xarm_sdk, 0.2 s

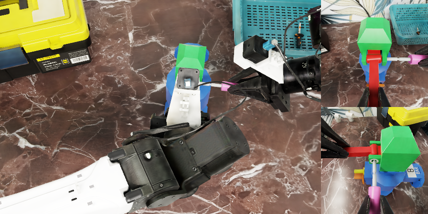R 329 -130 223, 11 84 -54, 99 -13 -1, 15. L 282 -37 229, 81 -10 -58, -12 -99 0, 13. Camera 7 -2 857, 41 1 -91, 0 -100 -1
right.set_servo_cartesian([329.1, -130.0, 223.3, -179.1, -57.6, 81.7])
right.set_gripper_position(139)
left.set_servo_cartesian([282.1, -37.0, 229.2, -179.9, -54.8, -7.0])
left.set_gripper_position(121)

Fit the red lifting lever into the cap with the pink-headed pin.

right.set_servo_cartesian([328.9, -129.9, 223.4, -178.9, -57.6, 81.6])
right.set_gripper_position(111)
left.set_servo_cartesian([281.9, -38.0, 229.2, -180.7, -54.8, -6.3])
left.set_gripper_position(0)
